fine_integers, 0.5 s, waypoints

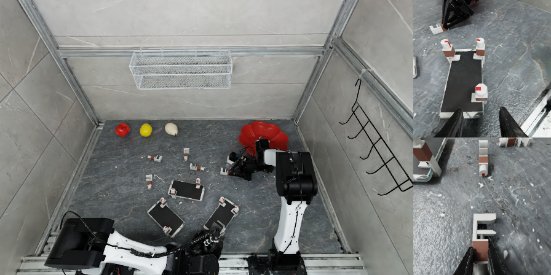R 387 -177 19, 11 77 -62, 99 -16 -2, 17. L 90 -93 74, 66 -53 -53, -63 -78 0, 39. Camera -122 -57 879, 65 0 -76, -1 -100 0
38693,-17715,1902,-18431,-15479,-8659,1683,8964,-9253,7372,23537,-8387,13073,3944

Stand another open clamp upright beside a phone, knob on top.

32420,-13769,8460,-23766,-10611,-4274,0,8964,-9256,7398,23539,-8390,13072,3992
